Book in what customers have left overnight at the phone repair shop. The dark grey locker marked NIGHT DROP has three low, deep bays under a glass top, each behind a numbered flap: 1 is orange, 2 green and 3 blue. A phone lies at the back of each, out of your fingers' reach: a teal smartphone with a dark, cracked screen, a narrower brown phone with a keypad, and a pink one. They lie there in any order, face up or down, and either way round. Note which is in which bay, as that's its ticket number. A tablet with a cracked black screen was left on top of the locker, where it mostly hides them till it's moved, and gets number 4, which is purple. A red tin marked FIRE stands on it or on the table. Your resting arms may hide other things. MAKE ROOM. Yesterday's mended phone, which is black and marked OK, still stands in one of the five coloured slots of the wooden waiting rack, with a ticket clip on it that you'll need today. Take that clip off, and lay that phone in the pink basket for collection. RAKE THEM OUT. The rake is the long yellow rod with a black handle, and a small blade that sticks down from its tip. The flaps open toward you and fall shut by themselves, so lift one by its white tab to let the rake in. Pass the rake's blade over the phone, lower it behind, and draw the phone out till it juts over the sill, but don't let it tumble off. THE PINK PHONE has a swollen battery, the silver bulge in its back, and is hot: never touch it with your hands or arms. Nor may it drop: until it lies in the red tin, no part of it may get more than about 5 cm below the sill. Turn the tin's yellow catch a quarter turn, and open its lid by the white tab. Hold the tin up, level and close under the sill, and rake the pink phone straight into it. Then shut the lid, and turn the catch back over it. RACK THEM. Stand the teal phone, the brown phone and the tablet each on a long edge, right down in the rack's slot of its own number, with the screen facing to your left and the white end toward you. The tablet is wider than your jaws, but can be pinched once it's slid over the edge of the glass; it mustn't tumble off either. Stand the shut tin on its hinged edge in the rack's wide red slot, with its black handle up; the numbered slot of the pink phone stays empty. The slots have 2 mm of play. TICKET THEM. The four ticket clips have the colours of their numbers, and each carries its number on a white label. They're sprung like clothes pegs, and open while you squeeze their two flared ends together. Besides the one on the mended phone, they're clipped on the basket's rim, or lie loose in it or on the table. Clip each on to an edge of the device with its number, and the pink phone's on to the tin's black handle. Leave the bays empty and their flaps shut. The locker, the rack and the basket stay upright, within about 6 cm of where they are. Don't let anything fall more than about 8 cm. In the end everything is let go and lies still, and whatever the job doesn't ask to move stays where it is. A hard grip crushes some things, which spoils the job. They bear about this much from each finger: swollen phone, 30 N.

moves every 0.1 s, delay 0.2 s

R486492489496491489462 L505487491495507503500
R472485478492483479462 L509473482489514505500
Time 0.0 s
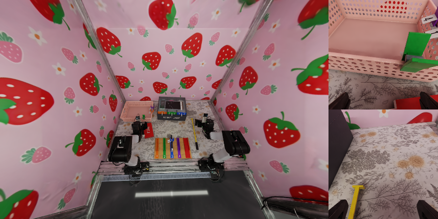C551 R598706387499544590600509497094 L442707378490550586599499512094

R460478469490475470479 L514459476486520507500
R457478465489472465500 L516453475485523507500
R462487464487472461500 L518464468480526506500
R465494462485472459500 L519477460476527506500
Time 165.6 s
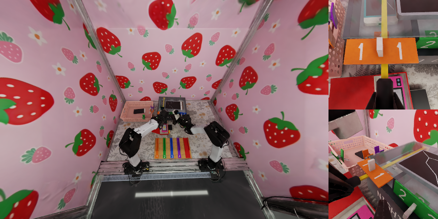C551 R517687387426516566567501575000 L498692381505575566600501491020

L496501500
L497501500
L497501500
L498501500
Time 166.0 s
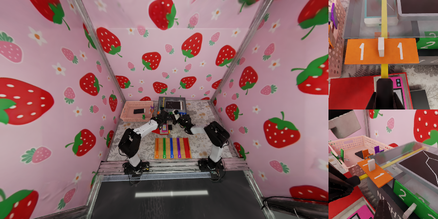C551 R517687387426516566567501575000 L498692381506574567600500491020

L498501500
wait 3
L499502500
L498502500
L498503500499499501490
L498504500
L498506499
L497507499498499501490
L498509499498499502490
L499510499497499502490
L499512498497500502490
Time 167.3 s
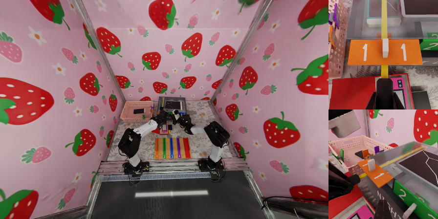C551 R517687387426516566567501575000 L497692382505574567600500493020

L500513498496500502490
L500514498496500502490
L500515498496500502490
L500515498496500502490
L500515498496500502490
L500515498496500502490
L500515498496500502490
L500515498496500502490
L500514498496500502490
L501512496496501502490
L501510494495502502490
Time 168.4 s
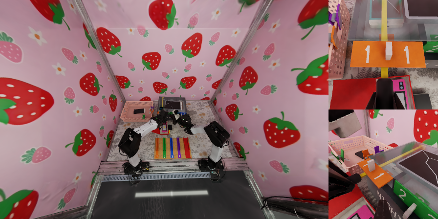C551 R517687387426516566567501575000 L496693383503574568600500495020

L501507494496502502490
L501507494496502502490
L501507494496502501490
L501507494496502501490
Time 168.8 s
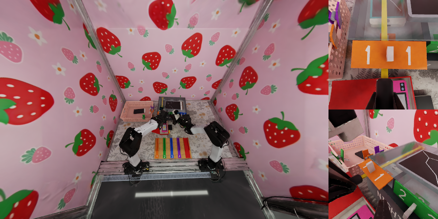C551 R517687387426516566567501575000 L496694383503574567600501495020

L501506494496502501490
L501506494496502501490
L500506495496502501490
L500506495497501502490
L499506495497501502490
L500506496497501501490
L499505497
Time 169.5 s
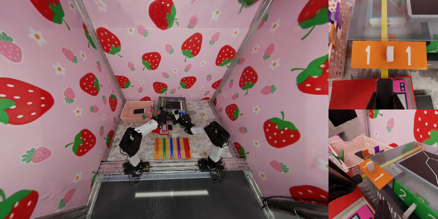C551 R517687387426516566567501575000 L496694383503574567600501495020

L499505497
L500504497
L500503497
L500503497
L500502498
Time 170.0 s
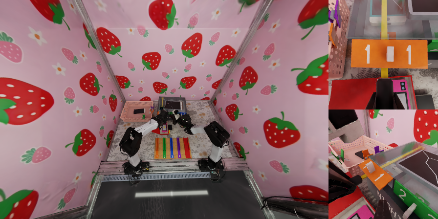C551 R517687387426516566567501575000 L496694383502575566600501495020

L500502499
hold
hold
hold
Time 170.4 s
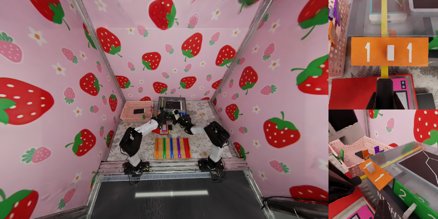C551 R517687387426516566567501575000 L496695383502575566600502495020

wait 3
L501497500
L501496500502500499490
L501494500
L500492500
L500490499503500499490
L500488499503500498490
L500489500503500498490
L500489500503500498490
L500489499503500498490
L500489499503500498490
L500488500503500498490
L500490500503500499490
L500491501503500499490
L500492503503499499490
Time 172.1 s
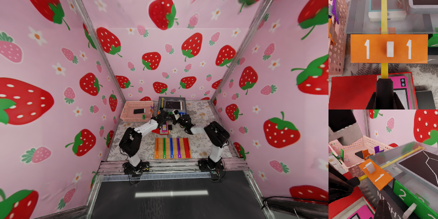C551 R517687387426516566567501575000 L496695381503576564600501494020

L500492504504499499490
L500493504504499500490
L501493504503499499490
L502493505503499499490
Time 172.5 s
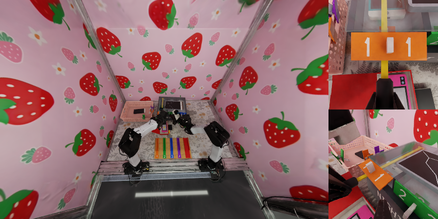C551 R517687387426516566567501575000 L496694381504577564600501493020

L502493505503499499490
L502494505503499499490
L502493505503499499490
L502494505503499499490
L501494505503499499490
L501494505503499499490
L501494505
L500495504
L500496503
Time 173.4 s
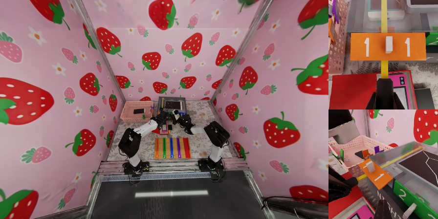C551 R517687387426516566567501575000 L496694381504576565600501493020

L501496502
L501496502
L501497503
L502498504
L503498504
L503499504
L504499505
L504500505501500500490
L504500505
L504500505
L504500505
L504500505
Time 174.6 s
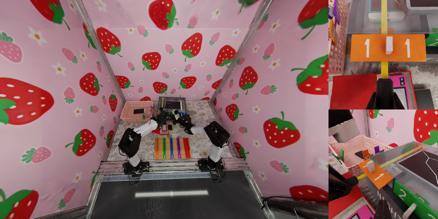C551 R517687387426516566567501575000 L496694381504576565600501493020

L504500505
L503500504
L502500503
L502500502
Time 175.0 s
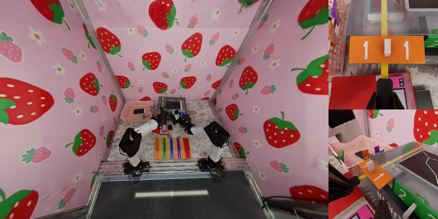C551 R517687387426516566567501575000 L497694382504576565600501493020

hold
hold
hold
hold
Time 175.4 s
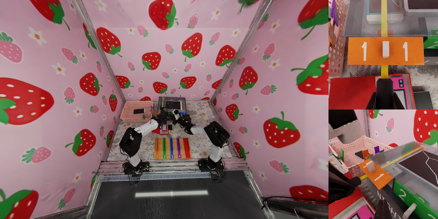C551 R517687387426516566567501575000 L497694382504575565600501493020

L501499500
L501500499
hold
L501501499500501500490
L501502499
L501503499
L501504499499501501490
L501505499
L501506499
L500507498
L500507498497501501490
